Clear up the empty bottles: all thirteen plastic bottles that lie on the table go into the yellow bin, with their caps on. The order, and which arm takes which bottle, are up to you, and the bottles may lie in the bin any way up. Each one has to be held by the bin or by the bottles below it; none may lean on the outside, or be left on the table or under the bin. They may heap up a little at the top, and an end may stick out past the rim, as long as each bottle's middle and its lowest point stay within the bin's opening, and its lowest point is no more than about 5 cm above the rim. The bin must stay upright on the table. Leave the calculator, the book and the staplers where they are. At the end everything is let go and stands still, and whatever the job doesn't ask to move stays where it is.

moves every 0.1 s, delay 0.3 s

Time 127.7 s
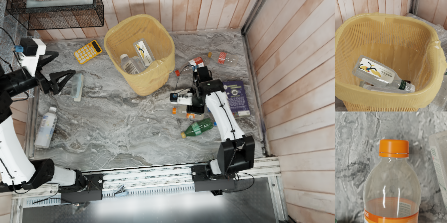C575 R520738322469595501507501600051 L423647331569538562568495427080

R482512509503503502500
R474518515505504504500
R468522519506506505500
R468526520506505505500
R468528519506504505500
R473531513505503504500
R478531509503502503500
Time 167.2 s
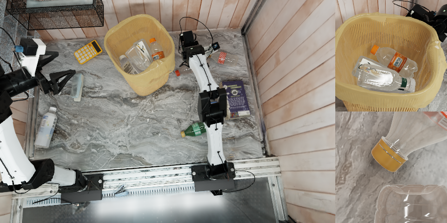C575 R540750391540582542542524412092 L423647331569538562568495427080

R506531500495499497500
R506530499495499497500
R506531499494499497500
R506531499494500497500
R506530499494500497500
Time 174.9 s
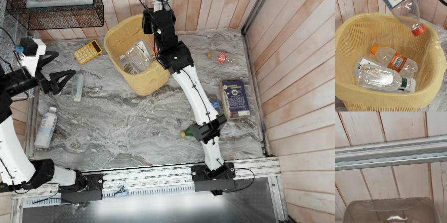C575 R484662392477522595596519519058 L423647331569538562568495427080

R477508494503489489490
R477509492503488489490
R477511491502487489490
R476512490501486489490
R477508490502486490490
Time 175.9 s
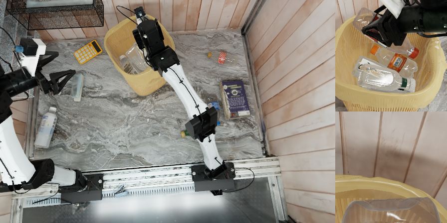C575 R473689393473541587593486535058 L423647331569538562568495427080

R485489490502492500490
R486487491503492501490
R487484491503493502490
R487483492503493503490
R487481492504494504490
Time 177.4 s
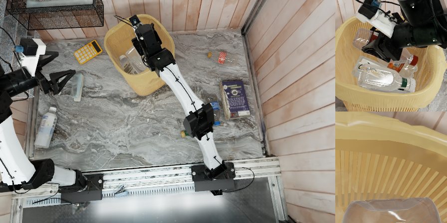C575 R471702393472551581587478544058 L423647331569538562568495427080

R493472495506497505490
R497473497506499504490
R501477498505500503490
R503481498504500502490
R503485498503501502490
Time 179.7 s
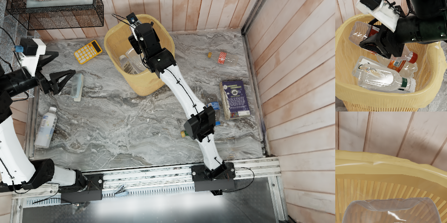C575 R468694391466545583586480547058 L423647331569538562568495427080

R500504501499500500526
R500504501499500500520
R500503501
hold
hold
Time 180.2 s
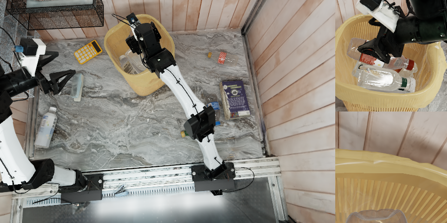C575 R467695391466545582586480547082 L423647331569538562568495427080

R506496490497503502500
R512492481493507505500
R519489470490511507500
R525476460490514509500
R528461455493515511500
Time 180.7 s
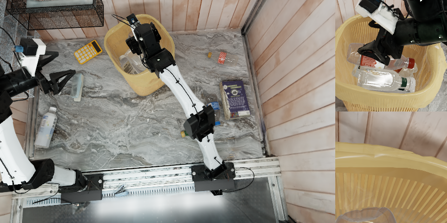C575 R468698390467548581587482546082 L423647331569538562568495427080

R530454454496515512500
R531460456496516512509
R532469457494516511509
R531477458493516511505
R532481458493517510500
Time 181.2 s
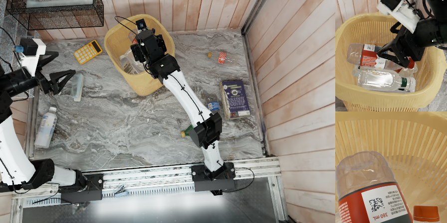C575 R475695378474557578594496534084 L423647331569538562568495427080

R533484457493517511500
R534484456493518512500
R534488456493519512500
R535492456492519512500
R535501457491520511500
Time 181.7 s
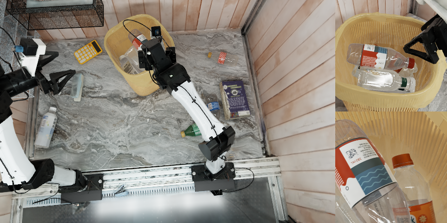C575 R485691364482563576598510515091 L423647331569538562568495427080

R534505458491520511500
R533509460491520510500
R532511460491520509500
R531513462492520508500
R530516463491520507500
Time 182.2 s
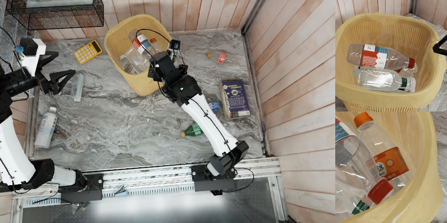C575 R497692350489570570597524491091 L423647331569538562568495427080

R530518464491520506500
R529520465491520505500
R529522465491520504500
R529522465491520503500
R528522466491520503500
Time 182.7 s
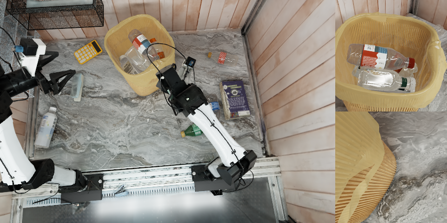C575 R506702337498579561589529465091 L423647331569538562568495427080

R528522466491520502500
R528523466490519502500
R528524465490519501500
R527525465489519501500
R526526464489519502500
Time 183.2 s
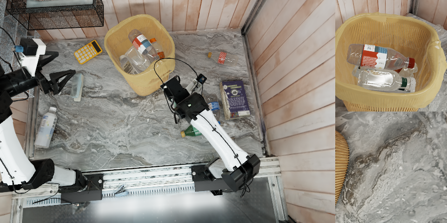C575 R514714326507588548577526441091 L423647331569538562568495427080

R526526465488519501500
R525525465488519501500
R519515473491514501500
R518513475492512500500
R517511478493510500500
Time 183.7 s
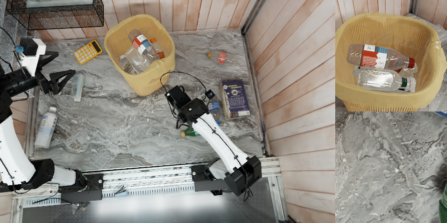C575 R523727314516594530559515421091 L423647331569538562568495427080

R518512477493509499500
R515508480494506498500
R514505482495505498500
R513503483495504498500
R514504483495504498500
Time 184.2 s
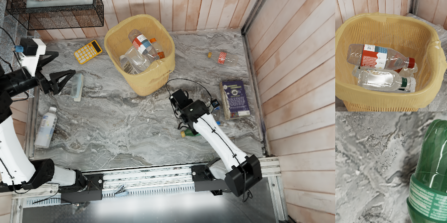C575 R527734309519596520549509413091 L423647331569538562568495427080

R513503484495503498500
R512501485496502498500
R512500486496502498500
R512501485496502498500
R512501485496502498500
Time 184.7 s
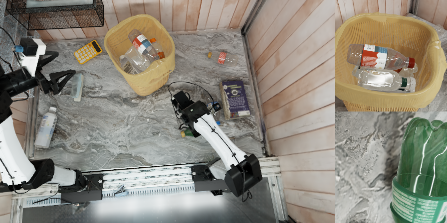C575 R529737307520597515545505411091 L423647331569538562568495427080

R511500486497502498500
R509497488498501498500
R508496489
R508496490
R508496490
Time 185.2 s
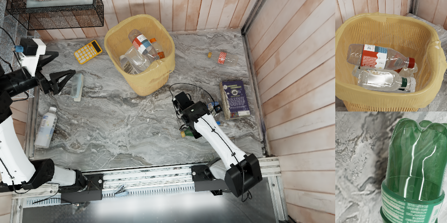C575 R530738305521597513543502410091 L423647331569538562568495427080

R508496490
R508496491
R506498493
R504500496
R503501499
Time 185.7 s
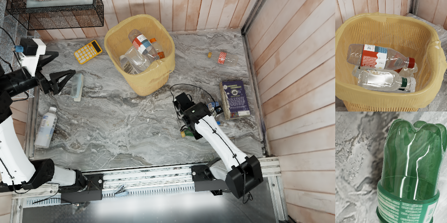C575 R531738304521597513542502409091 L423647331569538562568495427080

hold
hold
hold
hold
R506509507504502494500
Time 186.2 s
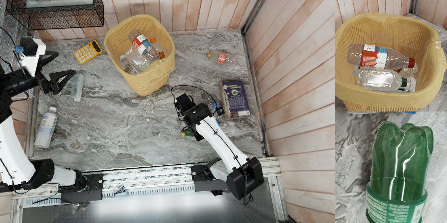C575 R532737302522597511542500409091 L423647331569538562568495427080

R513517512508504489500
R515526518512506487500
R514529525515507487500
R510533524513504490500
R506533521511502493500
R502524517508501497500
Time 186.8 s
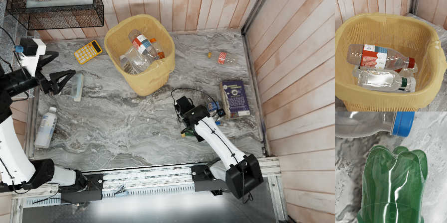C575 R537743303533593513539499408091 L423647331569538562568495427080

R502520513506501499500
R502517511504501500500
R505518506
R504515505
R503512504501499499500
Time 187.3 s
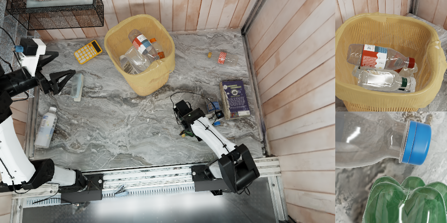C575 R541755306541589518537502407091 L423647331569538562568495427080

R502509505
R502509504500499499500
R503509503499500499500
R503509501
R504509500498500498500
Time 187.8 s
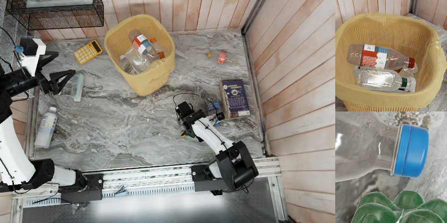C575 R543760305542589518536502407091 L423647331569538562568495427080

R503507500
R501505502499499499460
R500503502500499499460
R500502503500499499465
R500502502500499499481
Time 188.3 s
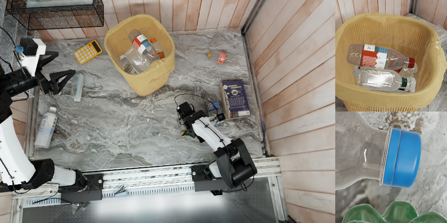C575 R544762305543589515535499406082 L423647331569538562568495427080

R500502502500499499481
R500502502500499499481
R500502502
R500501502
R500501502
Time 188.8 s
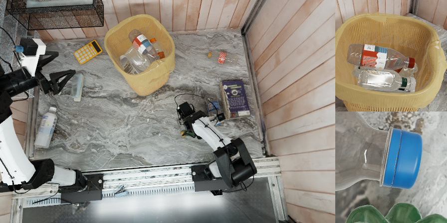C575 R544762305543589515535499406058 L423647331569538562568495427080

R499501501
R500501501
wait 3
R498488495499500499490
R497474489497501498490
R496459486496500497490
R494447487497500497490
R489441496501497499490
R487441503503494500490
R484442510507491502490
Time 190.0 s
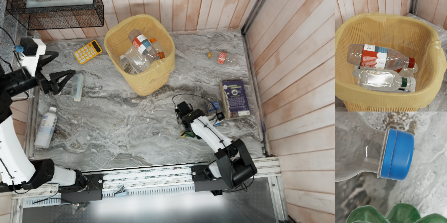C575 R543757304545588514537496407058 L423647331569538562568495427080

R483443514509489503490
R482444517510487504490
R481444520511486504490
R479443522511485504490
R478443523512485505490
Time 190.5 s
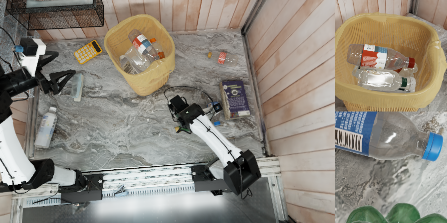C575 R535736310540588526546506411058 L423647331569538562568495427080

R478442523513484505490
R478444523513484505490
R476444524513484505490
R474443525514484505490
R473444526514483505490
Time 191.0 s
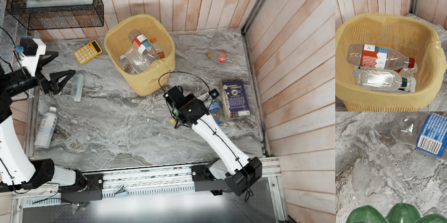C575 R526716320528585546559522422058 L423647331569538562568495427080

R472444527515483505490
R470443528515483506490
R468441528516482507490
R467441528516482508490
R467440527516481508490
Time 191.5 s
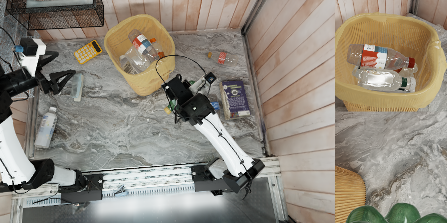C575 R518697330515577562570536438057 L423647331569538562568495427080

R465439528517481509490
R464438528518480509490
R464439530519480509490
R463438531519480509490
R463441531519481509490
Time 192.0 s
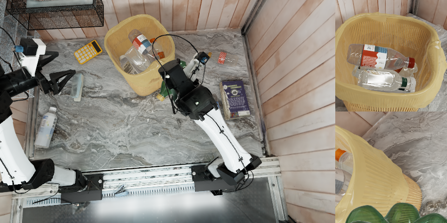C575 R508678341498566575578548460057 L423647331569538562568495427080

R463445530519482509490
R463454528518482508490
R463459529518482507490
R463465530517483506490
R462468531517483506490
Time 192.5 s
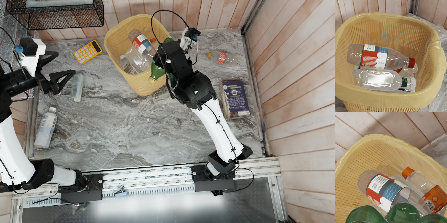C575 R497663353481552583581557483057 L423647331569538562568495427080

R461472530516483505490
R461475529516483505490
R461477527516482504490
R461480525516482503490
R462483522516481502490
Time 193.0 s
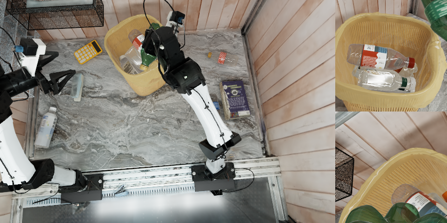C575 R485662366469544584582557501057 L423647331569538562568495427080

R462486520516480501490
R463491515515478499490
R464495512514477498490
R466500505513476496490
R467504499512475495490
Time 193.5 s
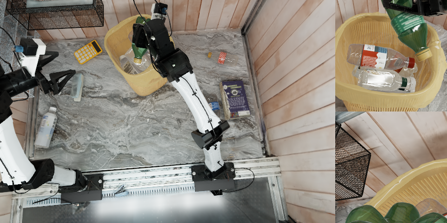C575 R473669377457540581583552518057 L423647331569538562568495427080

R469509494510474494490
R470515491509474494490
R472519490507474494490
R474520488507475494490
R479505490507480498490
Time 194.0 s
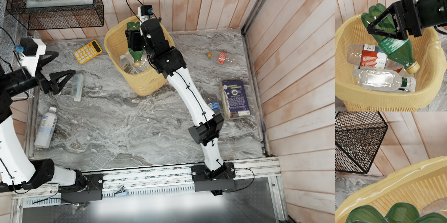C575 R464681379443543569581540542057 L423647331569538562568495427080

R481502491506482500490
R483500492506484501490
R484503492505485502490
R486502494504488502490
R487498495504489503490
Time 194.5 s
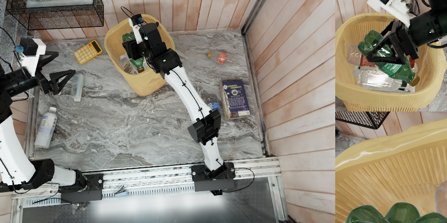C575 R459692376436550558576532556057 L423647331569538562568495427080

R488492496504491504490
R488493496504491504490
R488495496503491504490
R489495497503492505490
R489496497502493505490
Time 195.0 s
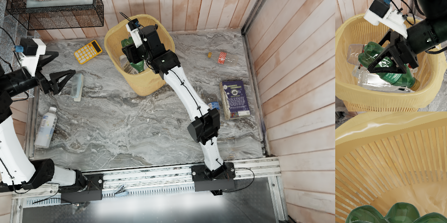C575 R457697374433553553572529562057 L423647331569538562568495427080

R489495497502493505490
R489491498503493505490
R490489498504493505490
R490488498504494505490
R491486498504494506490
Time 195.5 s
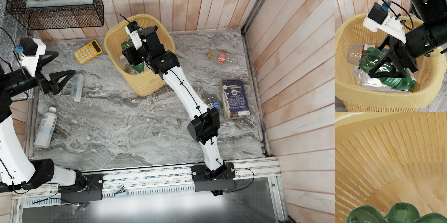C575 R457701373433555550571529564057 L423647331569538562568495427080

R491486498503495506490
R491486498503495506490
R492486499503496505490
R494489499503497504490
R496491500502498503490
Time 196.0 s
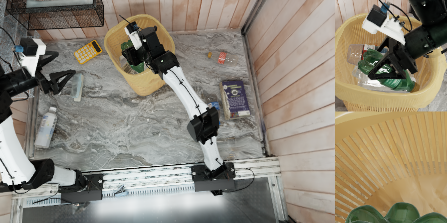C575 R456701373432554548570529566057 L423647331569538562568495427080

R498493500
R500496500
R501497500
R501498501
R501498500
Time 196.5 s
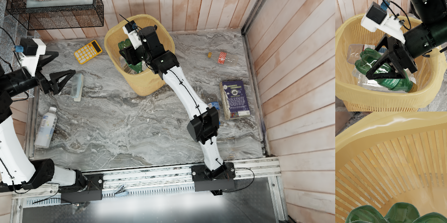C575 R454699373427550547566531569057 L423647331569538562568495427080

R501498500
R501498501
R501498501
R501498501
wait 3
R501500500500500500525
R501500500500500500525
R501500500500500500520
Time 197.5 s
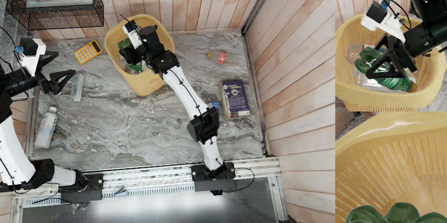C575 R454698373427550547566531569057 L423647331569538562568495427080

hold
hold
hold
R509497494500498496500
R519494489500497492500
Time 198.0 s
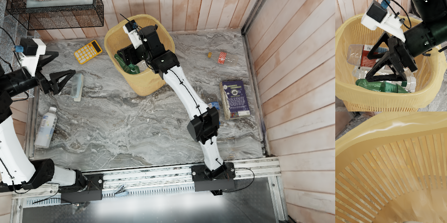C575 R454698373427550547566531569081 L423647331569538562568495427080

R530489484501495488500
R537483480502493486500
R541475478503493487500
R542469477504493489500
R542470477504493490500
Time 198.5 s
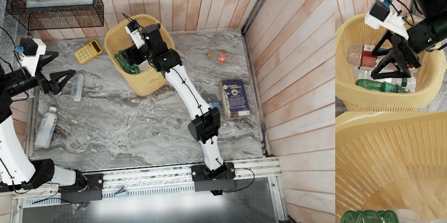C575 R459699373430555546567526570081 L423647331569538562568495427080

R542474479504493491500
R542480480503493491500
R543485481501493492500
R543488482501493492500
R543489482501493493500
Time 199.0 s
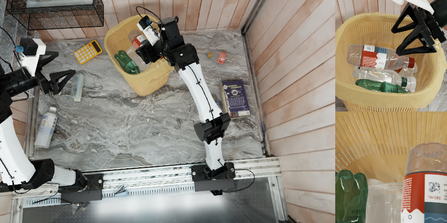C575 R476689371436560547566512574081 L423647331569538562568495427080

R542491482501493492500
R541492483501493493500
R541494484501494493500
R540499485501494492500
R540502487501494491500
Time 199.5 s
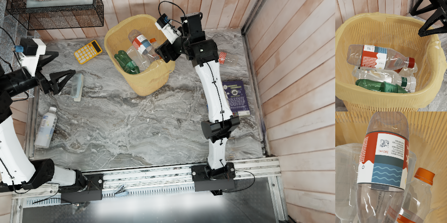C575 R494687371441565547565503576081 L423647331569538562568495427080

R538503489501493491500
R537506491501493490500
R535513494500493490500
R533526497497493489500
R532533500496494489500
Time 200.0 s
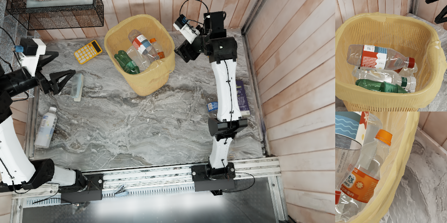C575 R513686371447569549563493577081 L423647331569538562568495427080

R532538502495494488500
R533542504494494487500
R533542505494494487500
R534543505494495487500
R533542504494495487500
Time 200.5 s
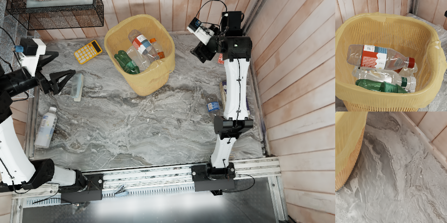C575 R529691374455574551557480580081 L423647331569538562568495427080

R533541503494495487500
R533541505494494487500
R533543506494494487500
R534544506494494487500
R534540505495494487500
